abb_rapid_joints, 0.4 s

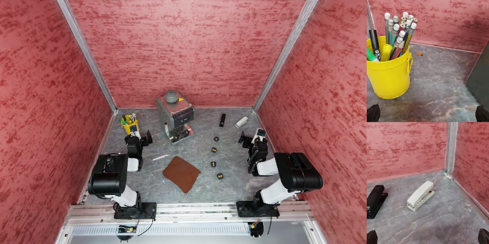R joints -1 90 15 66 14 5, 373 -350 134, 95 -26 -16, -27 -96 -1, 94. L joints 2 89 21 53 -5 -7, 396 328 127, 96 11 -26, 13 -99 8, 95. Camera -139 79 870, 64 -2 -77, -2 -100 1
T_ROB_R: MoveAbsJ [-1.0,90.3,14.6,66.4,14.1,4.7], vmax, fine, tool0;
T_ROB_R: g_MoveTo 94.2;
T_ROB_L: MoveAbsJ [2.0,89.2,21.2,52.9,-4.7,-7.0], vmax, fine, tool0;
T_ROB_L: g_MoveTo 94.8;

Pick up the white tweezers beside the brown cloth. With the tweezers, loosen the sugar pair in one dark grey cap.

T_ROB_R: MoveAbsJ [-5.0,83.6,10.7,61.2,-0.1,-1.9], vmax, fine, tool0;
T_ROB_R: g_MoveTo 50.1;
T_ROB_L: MoveAbsJ [4.3,81.4,22.1,37.4,2.8,1.5], vmax, fine, tool0;
T_ROB_L: g_MoveTo 36.1;
